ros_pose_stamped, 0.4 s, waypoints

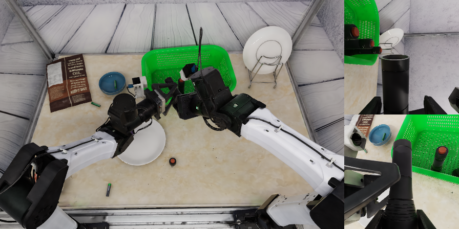R 346 -59 214, 57 45 -68, 35 -89 -30, 36. L 385 -36 222, 58 -82 -3, -1 -5 100, 47. Camera -24 -5 800, 49 -3 -87, -8 -100 -1
right_pose: {position: {x: 0.3462, y: -0.0588, z: 0.2136}, orientation: {x: -0.910, y: -0.116, z: -0.341, w: 0.206}}
right_gripper: {position: 0.0365}
left_pose: {position: {x: 0.3849, y: -0.0362, z: 0.2222}, orientation: {x: 0.688, y: 0.206, z: 0.221, w: 0.660}}
left_gripper: {position: 0.0470}

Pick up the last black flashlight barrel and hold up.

right_pose: {position: {x: 0.3462, y: -0.0588, z: 0.2136}, orientation: {x: -0.910, y: -0.116, z: -0.340, w: 0.206}}
right_gripper: {position: 0.0000}
left_pose: {position: {x: 0.3841, y: -0.0395, z: 0.2151}, orientation: {x: 0.694, y: 0.201, z: 0.221, w: 0.655}}
left_gripper: {position: 0.0353}
